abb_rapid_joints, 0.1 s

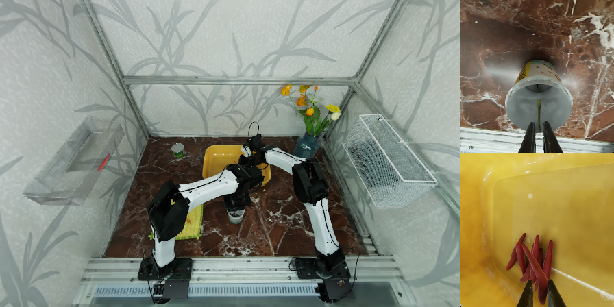R joints 27 135 105 -32 -26 30, 459 10 52, 18 58 -79, 11 -81 -57, 14. L joints -52 107 86 -69 -1 -64, 206 28 110, 0 1 -100, 18 -98 -1, 7. Camera -128 59 868, 64 -1 -76, 0 -100 0
T_ROB_R: MoveAbsJ [27.1,135.0,105.3,-32.2,-25.6,30.3], vmax, fine, tool0;
T_ROB_R: g_MoveTo 13.9;
T_ROB_L: MoveAbsJ [-52.4,106.8,86.4,-68.9,-1.4,-63.8], vmax, fine, tool0;
T_ROB_L: g_MoveTo 7.5;

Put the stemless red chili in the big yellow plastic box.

T_ROB_R: MoveAbsJ [27.7,135.8,104.4,-33.3,-24.3,29.7], vmax, fine, tool0;
T_ROB_R: g_MoveTo 26.3;
T_ROB_L: MoveAbsJ [-52.4,106.9,86.4,-69.0,-1.4,-63.8], vmax, fine, tool0;
T_ROB_L: g_MoveTo 18.4;
